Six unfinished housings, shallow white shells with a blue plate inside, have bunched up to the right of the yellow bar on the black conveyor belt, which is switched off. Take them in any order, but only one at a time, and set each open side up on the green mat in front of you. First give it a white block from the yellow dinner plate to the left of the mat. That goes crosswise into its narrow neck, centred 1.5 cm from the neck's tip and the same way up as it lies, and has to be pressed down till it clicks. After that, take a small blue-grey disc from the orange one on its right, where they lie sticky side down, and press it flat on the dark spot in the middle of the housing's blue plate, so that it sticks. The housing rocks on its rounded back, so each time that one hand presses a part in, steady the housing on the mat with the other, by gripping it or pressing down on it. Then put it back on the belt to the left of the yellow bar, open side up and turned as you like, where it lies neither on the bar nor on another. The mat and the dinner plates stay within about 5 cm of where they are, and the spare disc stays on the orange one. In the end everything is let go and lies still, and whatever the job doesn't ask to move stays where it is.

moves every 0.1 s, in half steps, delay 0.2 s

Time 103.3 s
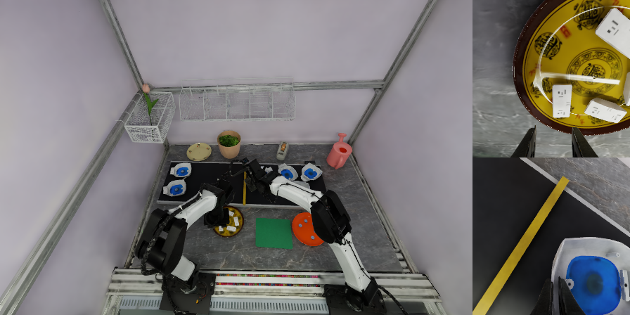C550 R517708385489577563585474547007 L474715328500600494600501508032

R501440405515410515494 L511490526514496496500
R508446379515394515494 L510490524514496496500
R513454357513384514494 L510490524513496498500
R521460339511372513494 L509490521513496498500
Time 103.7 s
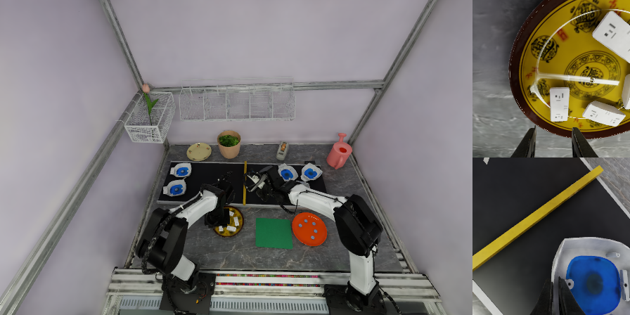C550 R523706370465577554564477574007 L475715329500600495600500508032

R526464325510366515494 L507490517510498499500
R531470317507366513494 L501490514508498498500
R538480307503368511494 L501490510505500498500
R536492315503376511494 L501490507
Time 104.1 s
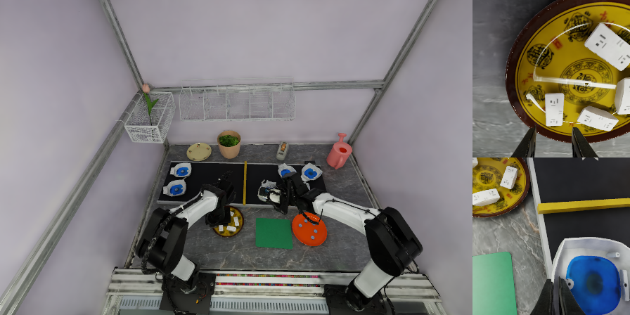C550 R531702349439575527516478596007 L476715330501600498600499510032

R539504323501384512494 L502494505
R534532353499404511494 L500494504
R527554378497424510494 L501496503
R521570411493450508494
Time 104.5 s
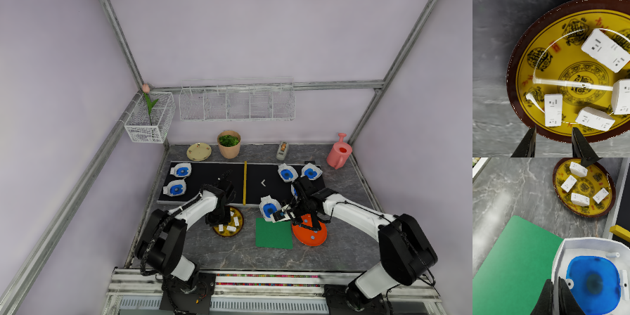C550 R536702328433574492461475589007 L476714331501600500600498510032

R516574433488468505494
R509548455490482506494
R502522471492490507494
R499504477493494508494
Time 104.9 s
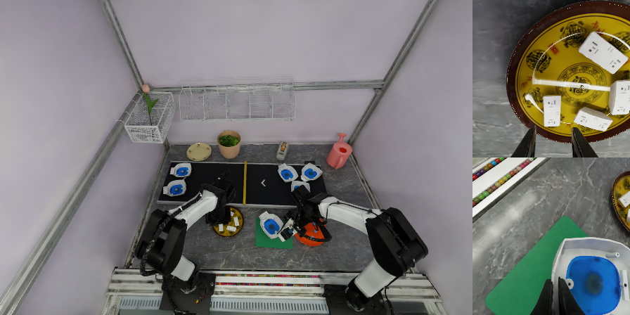C550 R540713317437573475440475576007 L476714332502600501600498510032

R498500478492498507494
R499500477490498506494
R500500475488498505494
R501500473488498505494
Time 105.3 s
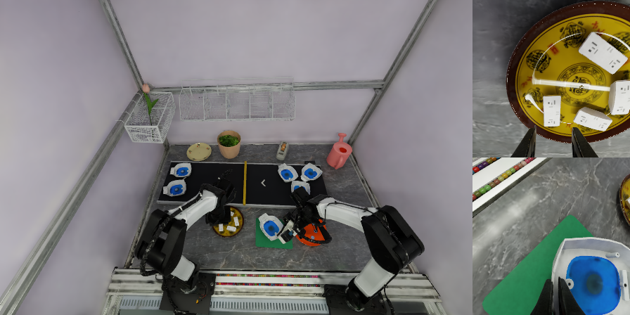C550 R540715317437573474439473574007 L476714332502600501600498510032

R501500473488498505494
R502500476489500503494
R501498485492500502494
R500498491
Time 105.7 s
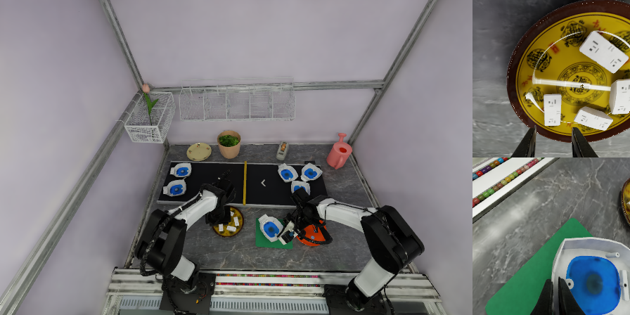C550 R540715315436571472439474575007 L476714331502600500600498510032

R501498494
hold
hold
hold
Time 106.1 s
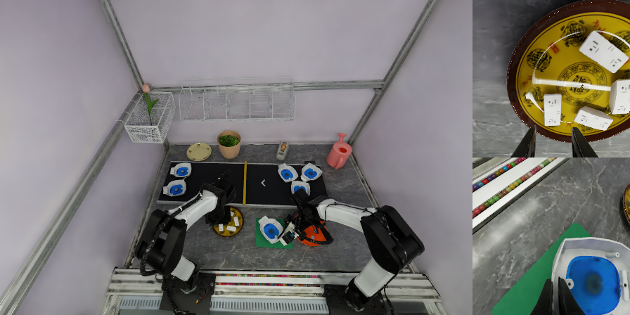C550 R540715314435570470439475575007 L476714331502600500600498510032

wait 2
R502510505505494496494 L501512503503500499500
R502520508511486492494 L503524504
R502536508509488491494 L502532501
R501544510508492493494 L498540495
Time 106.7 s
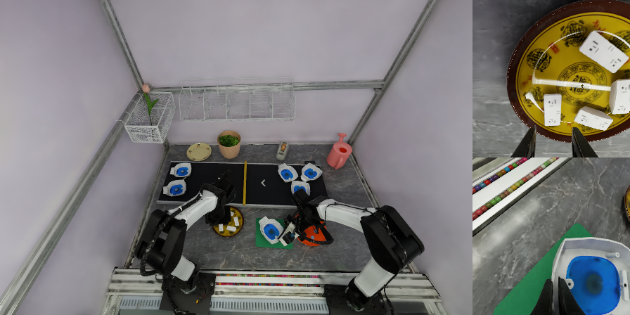C550 R540715313435570469438476575007 L476714332502600501600498510032

R501536510509494496494 L495540493
R500530509509496496494 L497538494
R501520507509496496494 L497538496
R501516507507498495494 L497540494
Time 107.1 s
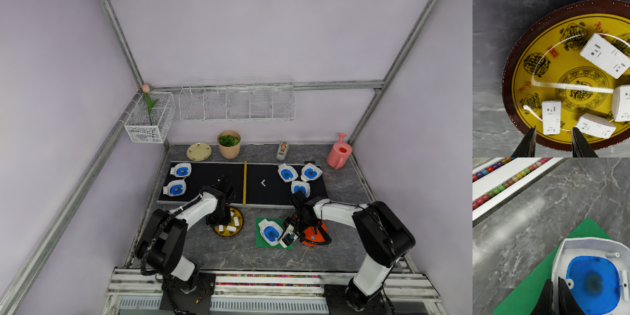C550 R540720313438571467436477573007 L476717332503600503600497510032

R501512507506498497494 L494538490494498503500
R500512504505498496494 L492532489494500503500
R500512504505498496494 L494526490494500503500
R500512504505498496494 L495524488494500503500
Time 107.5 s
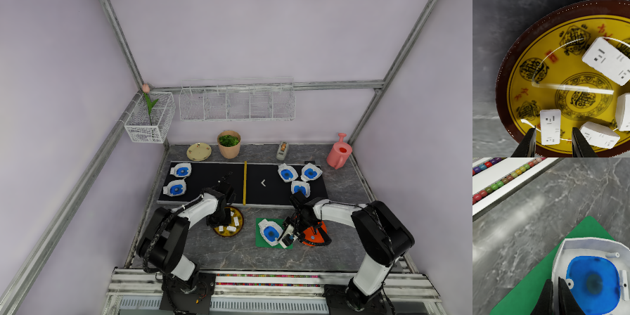C550 R540721314438571468435476573007 L476719332503600503599497510032

R500510504505498496494 L493524487494500503500
R501506503 L493524487494500503500
L493522487494500503486
L495518488494500503486
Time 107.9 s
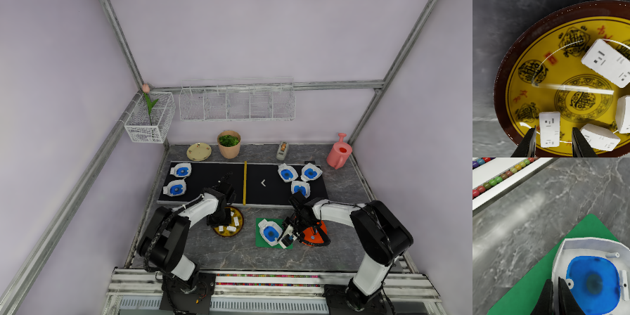C550 R540722314439572469435476572007 L476720332503600503600497509032

L497510494496500503473
L498504499500498500480
L500498500500498500483
L500494500500500500483
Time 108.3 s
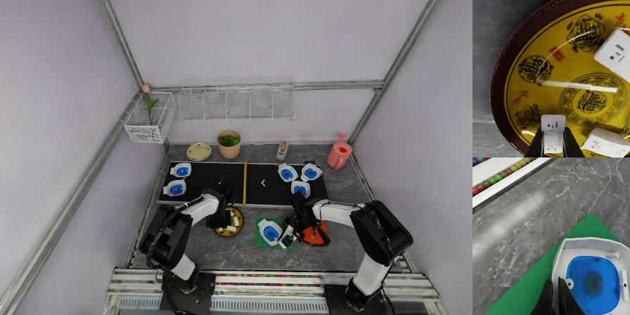C550 R540722314439573469434475571007 L476722331502600500600498509017

L500460500500500500483
L500426500
L507412504503506499490
L513410505504512497490
L542440498500538500490
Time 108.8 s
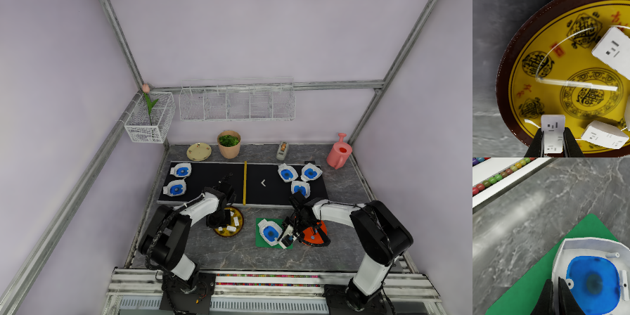C550 R540722314439573469434475571007 L476718331501600500600499509017

L567466493496562503490
L611482496496590503490
L639490504498606504490
L656488509499606502490
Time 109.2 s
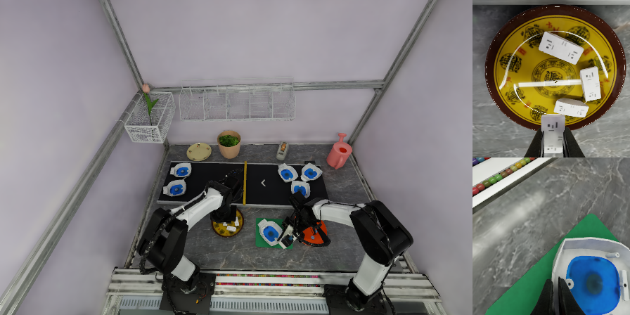C550 R540722314439573469434475571007 L487710332502600500598498482017

L662486512501600498490
L637492515503578499490
L616500513503560499490
L571514507500538500490
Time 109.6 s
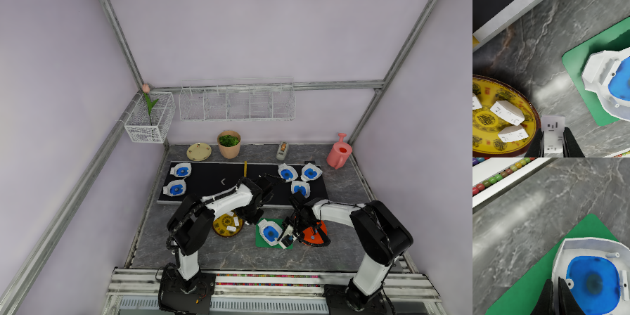C550 R540722314439573469434475571007 L515711334503600500576498435017

L541522504499524502490
L515516501499512502490
L512506504500506500490
L511496506
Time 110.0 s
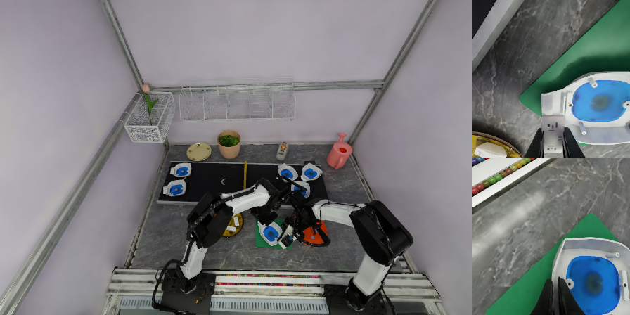C550 R540722314439573469434475571007 L523715334500600498564498424017

L511494506
L511494506
L509494505
L509494505
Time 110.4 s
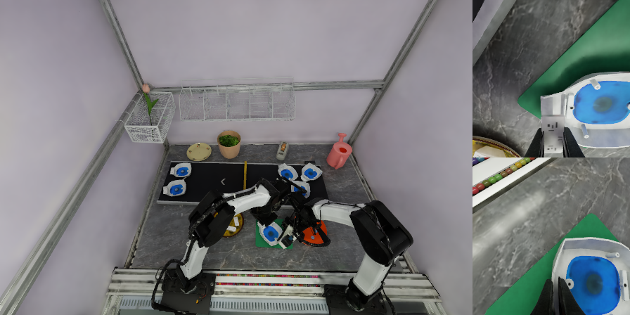C550 R540722314439573469434475571007 L523716334500600498564498423017

L509494505
L509494505
L507494504
L504496500
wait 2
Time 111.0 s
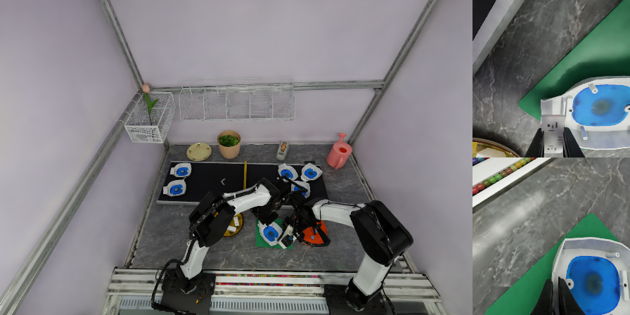C550 R540722314439573469434475571007 L524715335501600498563498423017

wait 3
L501502498
L503504495
L501506494
L498508495
L496510495
L493514496
L493516496
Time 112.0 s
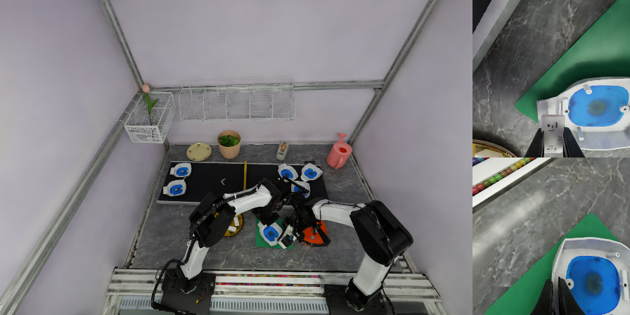C550 R540722314439573469434475571007 L525715334502600499563498422017

L490518493
L489520492
L487522491
L489518492
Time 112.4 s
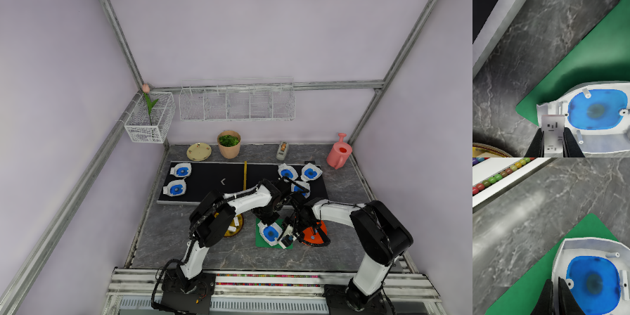C550 R540722314439573469434475571007 L525715335503600500563498422017

L489516492
L489516492
L489514492
L489514492
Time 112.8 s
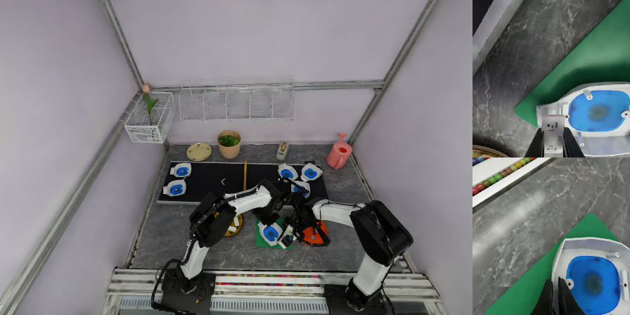C550 R540722314439573469434475571007 L525716335503600500563498422017

L490512493
L493508496
L496504498
hold
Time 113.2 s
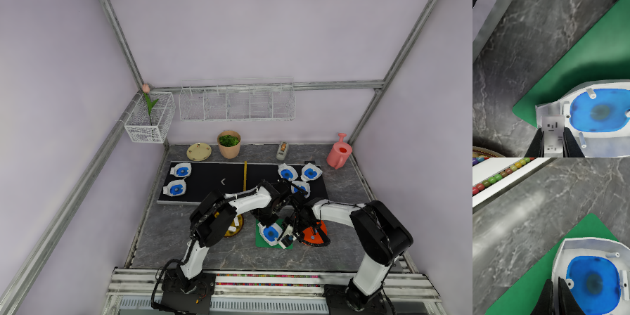C550 R540722314439573469434475571007 L524718334501600498563498422017

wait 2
L500502500
L502504501501500498490
L500510500
L500514500
L500510500
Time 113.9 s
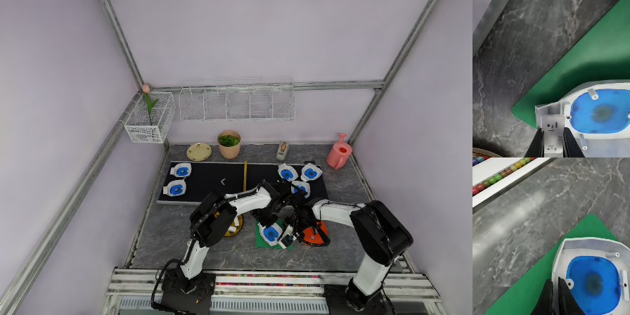C550 R540722314439573469434475571007 L524718333501600498563498422017

L500506500
L487528491493500508490
L474550481490500515490
L462570470484500521490
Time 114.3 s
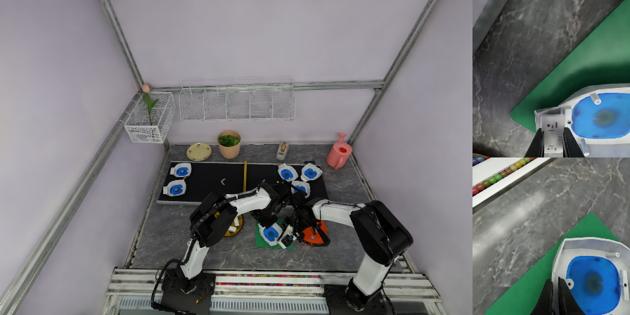C550 R540722314439573469434475571007 L524719334502600499563498422017

L448588461479500527490
L434604450475500534490
L422614442470500538490
L500500500500500500490
L500500500
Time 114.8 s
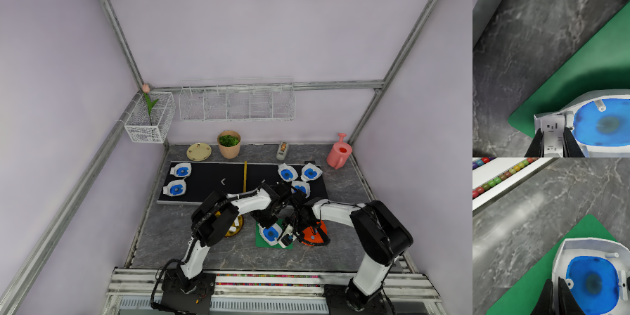C550 R540721314439572469435476572007 L524721334501600499563498422017

L504496502
hold
R500504500 L500498500499500502514
R501504498500500500494
R498502499 L504498502
R499502497 L504494502500500500491
L505492503500500500491
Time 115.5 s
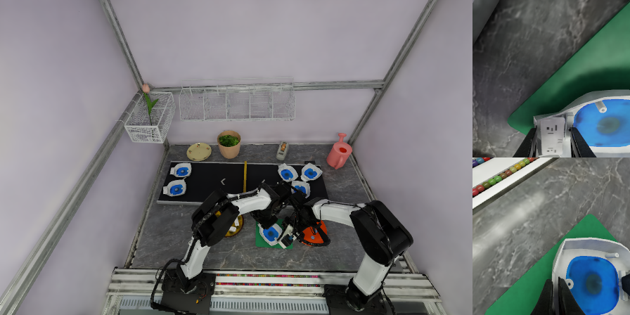C550 R540721314439573469434475571007 L524722334501600499563498423030

L505490503500500500495
L505482503
L502476501
R499500497497502501520 L498468499
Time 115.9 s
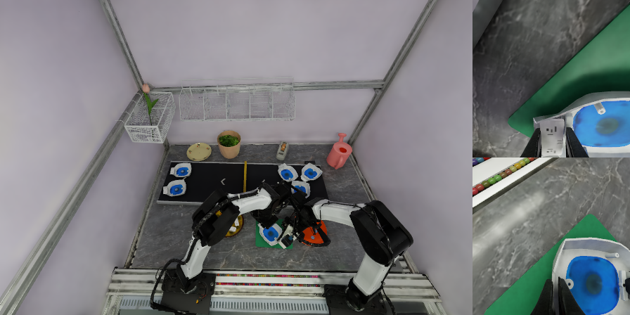C550 R540722314439573469434475571007 L525721334501600499563498423022

R498498499498502499520 L498462499
R495488502499502502515 L498444499
R494480503503500504500 L498426499
R493458510511500508500 L501436498503496495500
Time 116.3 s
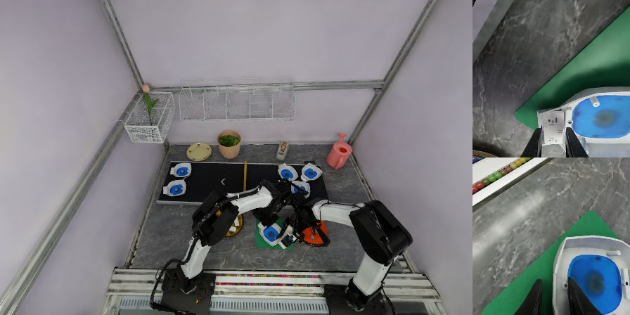C550 R540722314439573469435476572025 L525718334500600498563498423022

R490436515520500513500 L502450496503490490500
R487410520529498518500 L501464494509474480500
R480388524534498525500 L505470496514458469500
R500404530527508521500 L499474493523438458500
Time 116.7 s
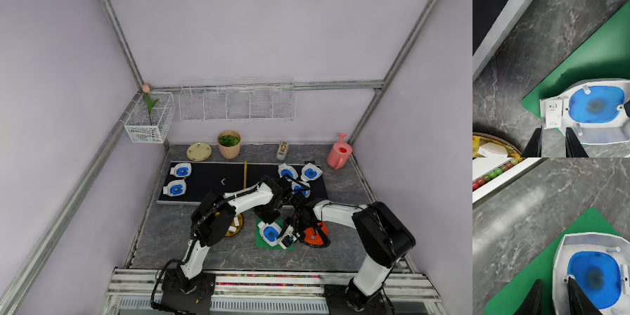C550 R541721315441575472434474571025 L525712335501600499566498425022

R525430529519518515500 L504470497530422448500
R552456530510548503500 L504468500542408443500
R567466532507574492500 L508466507551398439500
R566462533509598487500 L503468506560392444500
